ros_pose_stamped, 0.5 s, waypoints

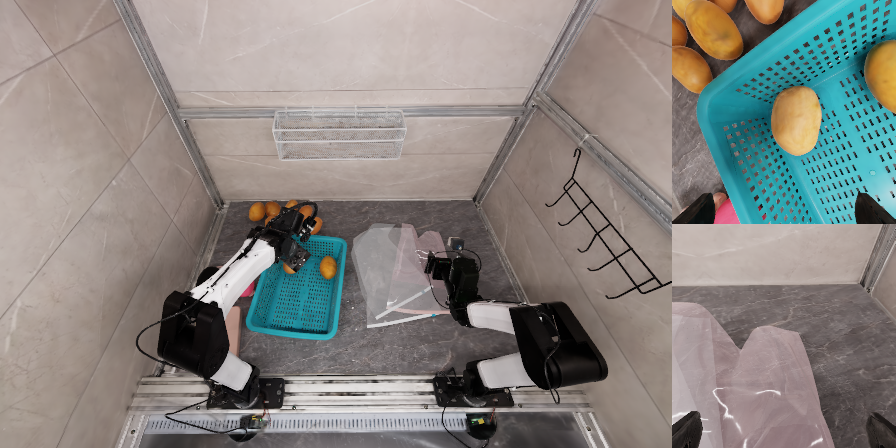R 374 -300 122, 94 -13 -32, -13 -99 5, 92. L 362 205 168, 50 4 -87, -54 -77 -35, 79. Camera -128 60 879, 65 0 -76, -1 -100 -1
right_pose: {position: {x: 0.3737, y: -0.3003, z: 0.1221}, orientation: {x: 0.811, y: -0.038, z: 0.581, w: 0.055}}
right_gripper: {position: 0.0924}
left_pose: {position: {x: 0.3624, y: 0.2049, z: 0.1685}, orientation: {x: -0.910, y: 0.326, z: -0.235, w: 0.106}}
left_gripper: {position: 0.0789}

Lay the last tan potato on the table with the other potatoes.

right_pose: {position: {x: 0.3737, y: -0.3001, z: 0.1224}, orientation: {x: 0.811, y: -0.038, z: 0.581, w: 0.055}}
left_pose: {position: {x: 0.3890, y: 0.2045, z: 0.0687}, orientation: {x: -0.911, y: 0.325, z: -0.232, w: 0.106}}
left_gripper: {position: 0.0799}
